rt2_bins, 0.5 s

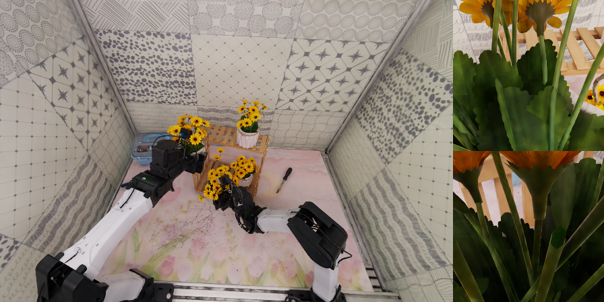R 379 65 102, 71 60 -36, 65 -76 0, 87. L 408 161 321, 87 -31 -38, -34 -94 1, 89. Camera -59 39 857, 67 0 -75, 4 -100 3

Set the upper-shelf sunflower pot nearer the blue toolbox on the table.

0 100 107 126 128 128 135 66 105 154 95 128 128 131 65
